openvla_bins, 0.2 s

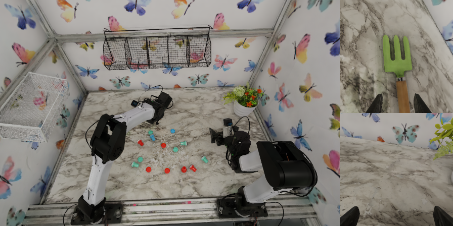R 259 79 848, -22 -55 80, 97 -23 10, 93. L -127 0 922, -40 -1 92, 44 -88 19, 42. Camera 808, -1 -62 -78

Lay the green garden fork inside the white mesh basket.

128 128 128 128 128 128 255 131 127 131 127 128 121 113
